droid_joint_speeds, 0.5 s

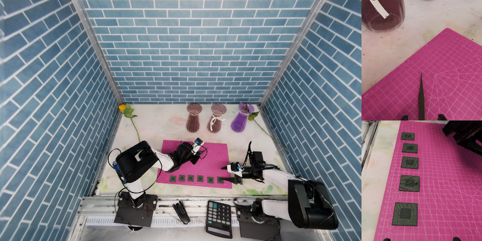R joints 3 75 22 -25 -64 -84, 169 -144 72, 4 90 -43, 99 1 11, 51. L joints -47 98 33 37 -2 -1, 297 -6 71, 62 -62 -48, -71 -71 0, 24. Camera -149 59 887, 63 7 -77, 10 -99 0

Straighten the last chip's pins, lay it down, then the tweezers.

[0.00, 0.00, 0.00, 0.00, 0.00, 0.00, 0.45, 0.00, 0.00, 0.00, 0.00, 0.00, 0.00, 0.73]
